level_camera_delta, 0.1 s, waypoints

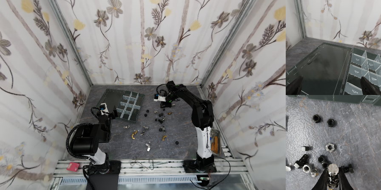R 170 814 552, -43 90 1, 12 5 99, 15. L -250 775 499, -11 16 98, 98 -12 13, 93. Camera 907, 1 77 63, 100 -2 0

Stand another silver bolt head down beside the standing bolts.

R496479546511527531485 L500500500
